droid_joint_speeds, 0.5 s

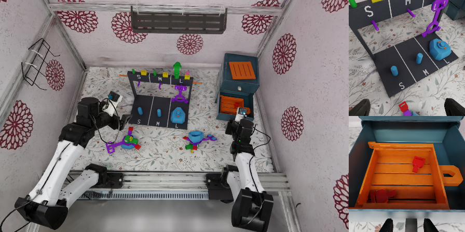R joints -12 47 16 1 -2 -1, 284 -358 128, 85 -14 -50, -16 -99 1, 35. L joints -14 51 51 -39 17 12, 258 190 256, 67 -47 -58, -57 -82 0, 88. Camera -150 -33 972, 48 -1 -88, 0 -100 2

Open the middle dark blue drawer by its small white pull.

[0.00, -0.02, 0.01, -0.03, 0.01, 0.01, 0.61, 0.00, 0.00, 0.00, 0.00, 0.00, 0.00, 0.06]
